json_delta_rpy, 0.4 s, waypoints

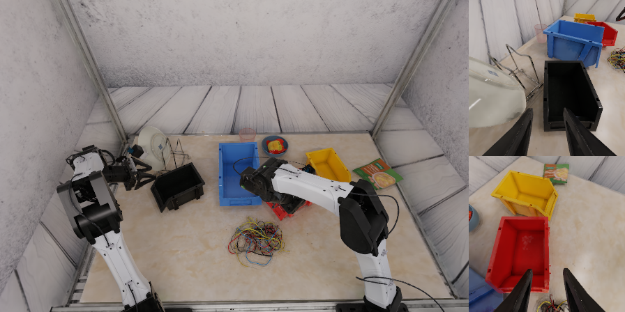R 326 -127 127, 34 -60 -72, -86 -51 1, 47. L 441 377 123, 41 -76 -51, -88 -48 1, 43. Camera -140 88 867, 66 -1 -75, -2 -100 0

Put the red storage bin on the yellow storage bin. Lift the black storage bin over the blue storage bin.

{"right": {"position": {"x": 17.8, "y": -25.4, "z": -44.4}, "rotation": {"roll": 0.4, "pitch": 0.0, "yaw": 0.1}, "grip": 0.50}, "left": {"position": {"x": 5.6, "y": -6.8, "z": -48.3}, "rotation": {"roll": 0.2, "pitch": 0.2, "yaw": 0.0}, "grip": 0.46}}
